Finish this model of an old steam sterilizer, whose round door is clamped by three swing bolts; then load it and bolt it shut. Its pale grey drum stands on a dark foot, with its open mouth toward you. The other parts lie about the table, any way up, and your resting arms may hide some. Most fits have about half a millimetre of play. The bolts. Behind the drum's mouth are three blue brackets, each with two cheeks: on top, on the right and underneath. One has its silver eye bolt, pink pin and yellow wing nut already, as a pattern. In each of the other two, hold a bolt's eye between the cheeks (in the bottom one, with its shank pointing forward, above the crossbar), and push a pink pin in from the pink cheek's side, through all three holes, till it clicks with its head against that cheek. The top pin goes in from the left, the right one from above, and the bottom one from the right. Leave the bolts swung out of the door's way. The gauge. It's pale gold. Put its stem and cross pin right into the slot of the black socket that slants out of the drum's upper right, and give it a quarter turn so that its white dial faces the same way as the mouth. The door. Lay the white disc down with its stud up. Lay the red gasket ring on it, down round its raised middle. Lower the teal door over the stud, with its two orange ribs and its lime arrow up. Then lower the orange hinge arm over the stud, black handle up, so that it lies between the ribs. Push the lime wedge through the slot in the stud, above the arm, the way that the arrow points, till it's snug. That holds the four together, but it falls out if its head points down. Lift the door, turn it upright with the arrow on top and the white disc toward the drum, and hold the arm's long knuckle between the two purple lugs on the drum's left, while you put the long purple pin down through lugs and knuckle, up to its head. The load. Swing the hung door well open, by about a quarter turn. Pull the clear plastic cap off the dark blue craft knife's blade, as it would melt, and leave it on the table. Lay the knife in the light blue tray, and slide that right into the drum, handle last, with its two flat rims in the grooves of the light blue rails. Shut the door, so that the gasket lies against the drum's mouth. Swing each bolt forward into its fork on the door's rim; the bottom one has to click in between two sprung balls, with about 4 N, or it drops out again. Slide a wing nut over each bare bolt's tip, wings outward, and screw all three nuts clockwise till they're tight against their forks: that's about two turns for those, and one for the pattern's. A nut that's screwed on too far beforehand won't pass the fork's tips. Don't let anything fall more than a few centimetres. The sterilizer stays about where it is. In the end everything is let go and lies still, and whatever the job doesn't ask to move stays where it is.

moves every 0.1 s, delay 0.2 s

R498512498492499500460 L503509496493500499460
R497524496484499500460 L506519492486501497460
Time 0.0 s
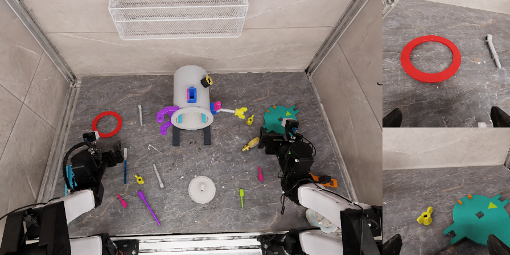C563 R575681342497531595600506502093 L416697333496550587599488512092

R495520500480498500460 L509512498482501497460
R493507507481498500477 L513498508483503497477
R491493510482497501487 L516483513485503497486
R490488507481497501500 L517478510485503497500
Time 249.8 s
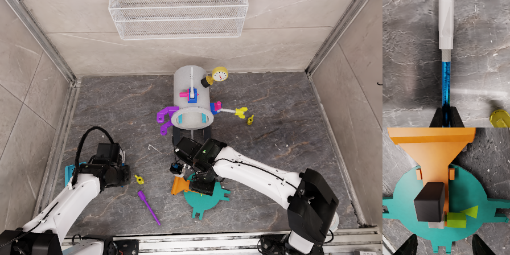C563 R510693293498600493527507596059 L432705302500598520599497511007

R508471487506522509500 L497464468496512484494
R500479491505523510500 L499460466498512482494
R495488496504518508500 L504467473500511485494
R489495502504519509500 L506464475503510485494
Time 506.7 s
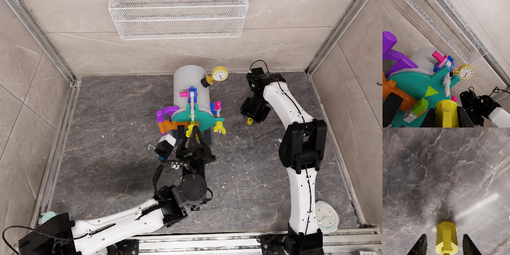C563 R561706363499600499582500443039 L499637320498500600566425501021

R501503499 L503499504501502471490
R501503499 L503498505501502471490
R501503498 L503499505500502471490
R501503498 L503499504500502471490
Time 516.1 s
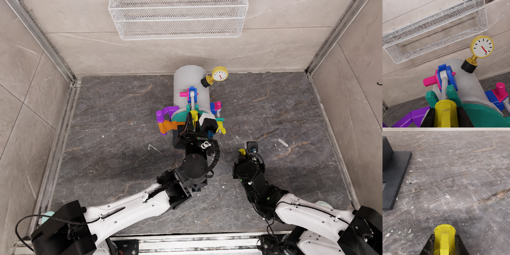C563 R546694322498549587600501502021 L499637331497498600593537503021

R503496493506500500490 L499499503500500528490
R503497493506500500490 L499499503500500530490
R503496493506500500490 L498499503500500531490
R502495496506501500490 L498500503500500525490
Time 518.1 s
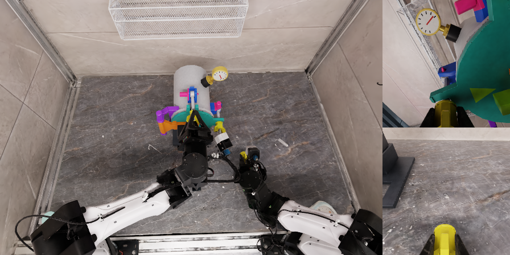C563 R546692319497542591600500503021 L499636331497498600460592500021

R500502499 L499501503
L499502503
L499501503
L499501503500501501535
L499501503500501501535
L499501502500500501522
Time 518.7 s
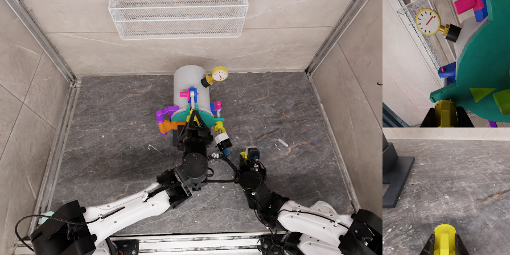C563 R547693319497542591600500503021 L499636332497498600460591500027

L501499498
L501498497
L500498497
L500498495
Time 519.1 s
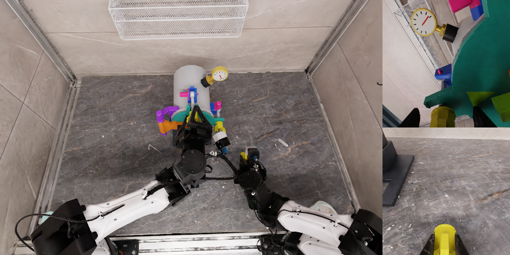C563 R547693319498543590600499503021 L498637333497499600458591500054

L501498492500500497500
L500498492
L498498493500500475500
L496498496500500453500
L496498496500500434500
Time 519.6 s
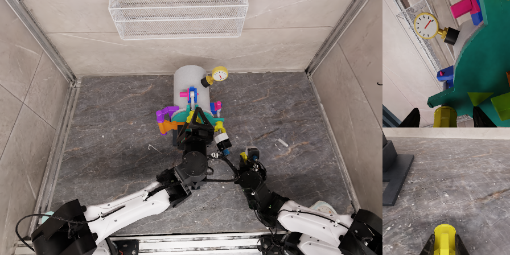C563 R547693319498543590600499503021 L500637332499499600459591501054

L496498496500500425500
L496498496500501419500
L496498496500501417500
L496499497500501415500
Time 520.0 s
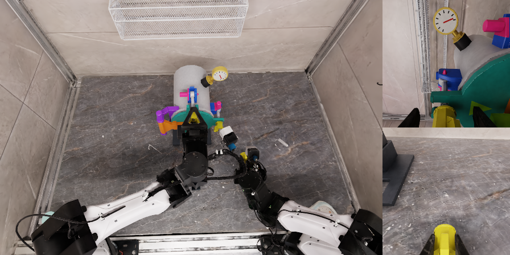C563 R547693319498543590600499503021 L500637332499499600513599501054

L496499497500501415500
L496499497500501415500
L496500497499501415500
L496501497499501416500
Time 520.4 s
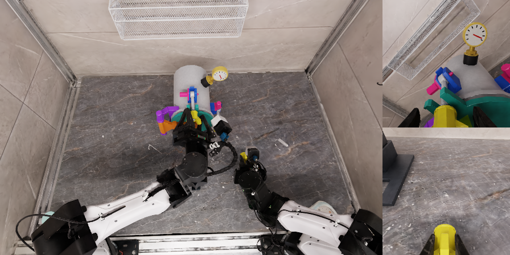C563 R547693319498543590600499503021 L500637332499498600579561502054

L496501497499501416500
L496501497499501416500
L496501497499501416500
L496501497499501417500
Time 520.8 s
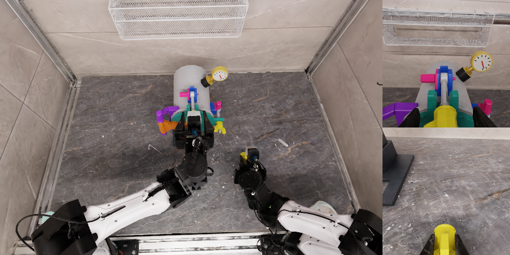C563 R547693319498543590600499503021 L500637332498498600599486502054

L496501497499501417500
L496501497500500440500
L496501497500499462500
L496501497500499481500
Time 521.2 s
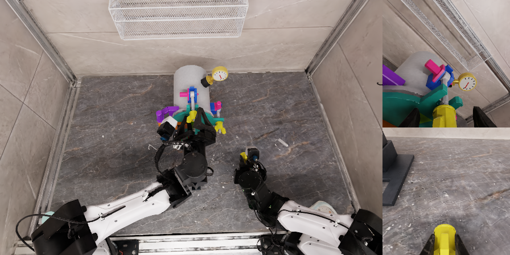C563 R547693319498543590600499503021 L500637332498498600561421500054

L497503497499499490500
L498503497499499495500
L497503497
L498503497
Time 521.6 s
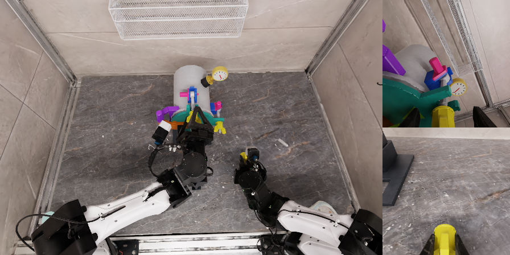C563 R547693319498543590600499503021 L500636332498498600541409499054

L498503498
L498503498
L498502499
hold
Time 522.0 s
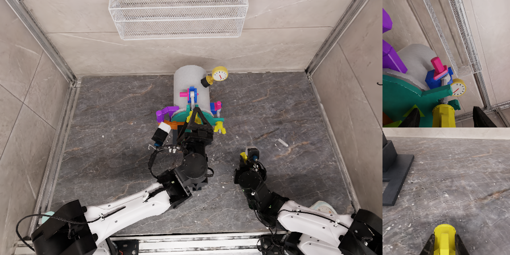C563 R547693319498543590600499503021 L499636332497498600538408499054

hold
hold
L499498499
L499498500
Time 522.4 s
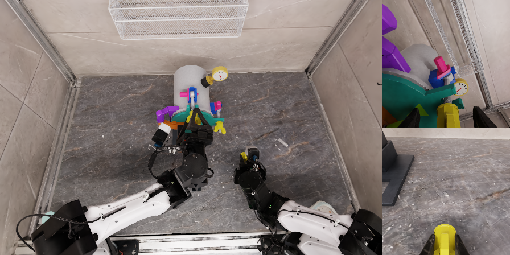C563 R547693319498543590600499503021 L499637331496499600539408500054

L499498500
hold
hold
hold
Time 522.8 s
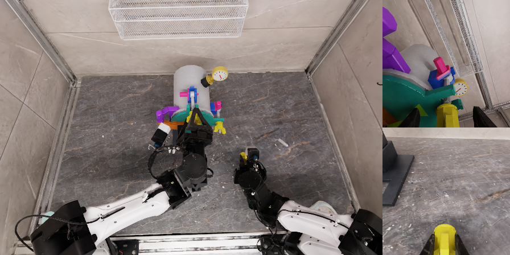C563 R547693319498543590600499503021 L499637331496499600539408500054

L500500500500500501460
L500500500500500501460
L500500500500500500474
L500501500500500500489
L500501500500500500490
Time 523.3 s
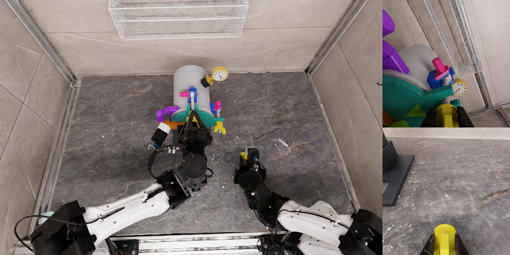C563 R547693319498543590600499503021 L499637331497498600539408500021

L500500500500500500489
L500500502
L500500503
L500500504500499522490
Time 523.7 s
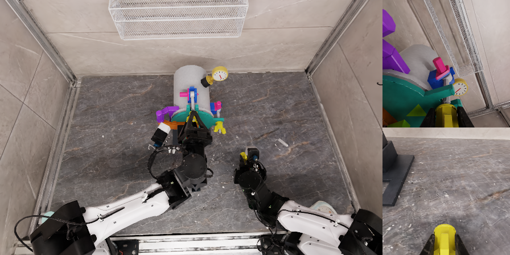C563 R547693319498543590600499503021 L499637331497498600540408500021

L501500503500499545490
L502500503500499563490
L501501503500498573490
L501501503500498578490
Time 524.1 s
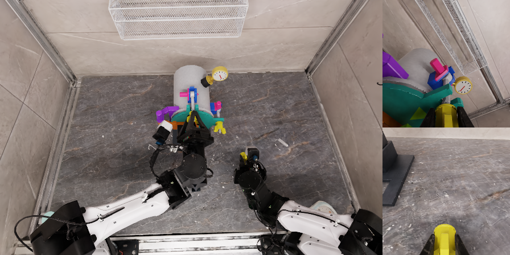C563 R547693319498543590600499503021 L499637331497498600559419500021

L501501503500498581490
L501502503500498582490
L500502504500497582490
L499502504500497582490
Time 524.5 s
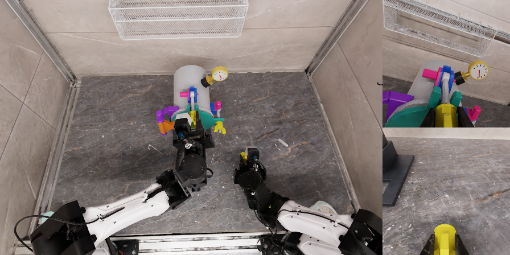C563 R547693319498543590600499503021 L499636331498498600598479502021

L499502504500497582490
L500502503500497582490
L499502503500497582490
L499502503500497582490
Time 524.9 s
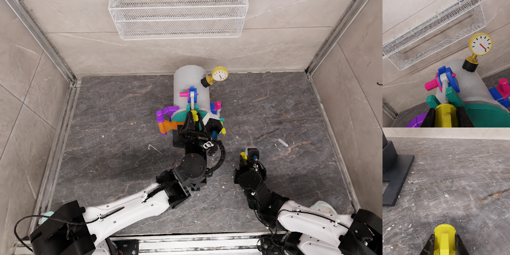C563 R547693319498543590600499503021 L499637331499498600584554502021

L499501503500496582490
L498501503501496582490
L498500503501496581490
L498499503501497558490
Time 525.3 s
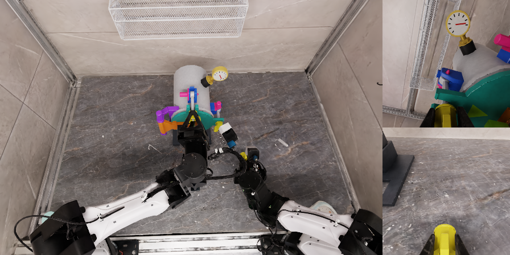C563 R547693319498543590600499503021 L500637332500498600519598502021

L498499503500497535490
L498498503500498516490
L498498503500498507490
L498498503501498502490
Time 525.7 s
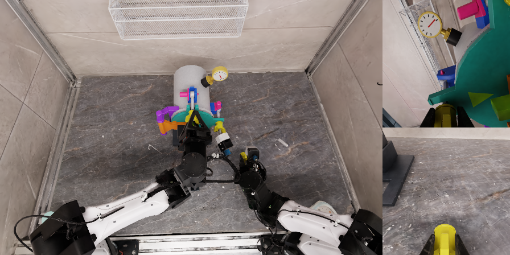C563 R547693319498543590600499503021 L500637332500499600464593501021

L498498503
L499497502
L499497502
L499497502
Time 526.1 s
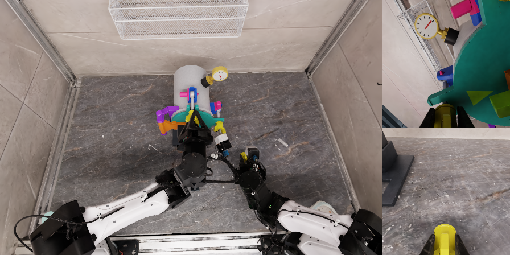C563 R547693319498543590600499503021 L500637332500499600458591501021

L499498502
L500498502
L501498502
L501498501
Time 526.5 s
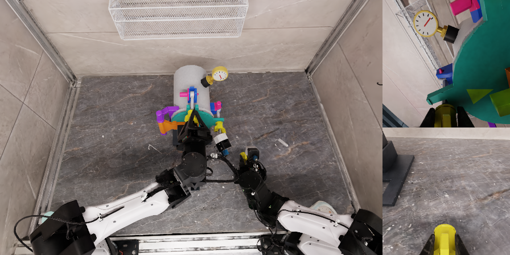C563 R547693319498543590600499503021 L499637332498499600458591500021

L501498501
hold
hold
hold
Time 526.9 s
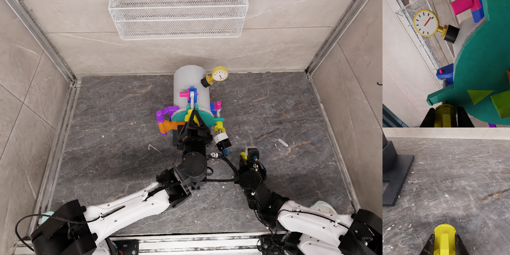C563 R547693319498543590600499503021 L499637332498498600459591500021

L501499500500501500535
L501499500500500500535
L501500500500500500522
L501501499
